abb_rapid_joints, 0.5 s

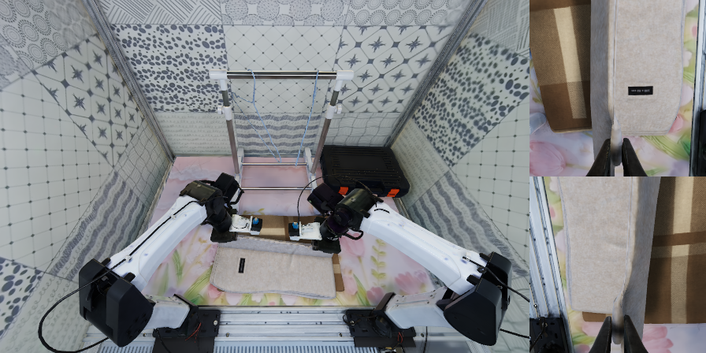R joints 39 84 74 -73 -12 -46, 191 -102 161, -6 23 -97, 99 -7 -8, 9. L joints -26 83 73 -75 11 68, 223 162 161, -4 -23 -97, -100 8 2, 9. Camera -42 61 799, 63 0 -78, 0 -100 0
T_ROB_R: MoveAbsJ [39.3,84.4,74.0,-73.4,-11.6,-45.5], vmax, fine, tool0;
T_ROB_R: g_MoveTo 9.0;
T_ROB_L: MoveAbsJ [-26.2,82.6,73.1,-75.2,11.5,68.4], vmax, fine, tool0;
T_ROB_L: g_MoveTo 8.9;

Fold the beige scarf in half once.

T_ROB_R: MoveAbsJ [52.6,72.7,60.3,-65.6,-6.9,-32.0], vmax, fine, tool0;
T_ROB_R: g_MoveTo 0.0;
T_ROB_L: MoveAbsJ [-33.5,68.0,57.4,-72.2,10.4,60.1], vmax, fine, tool0;
T_ROB_L: g_MoveTo 0.0;
